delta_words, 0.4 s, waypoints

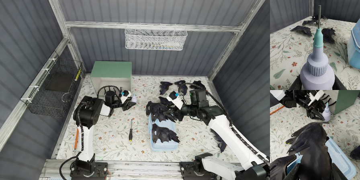R 189 654 378, -72 60 35, 52 13 85, 46. L -8 803 537, 92 21 34, 35 -5 -93, 43. Camera 877, 1 78 62, 100 -1 0

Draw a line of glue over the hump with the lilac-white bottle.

R left 34 up 7 away 17 tipaway 5 cw 17 tipright 12 close 11 L left 1 away 2 tipaway 0 close 5
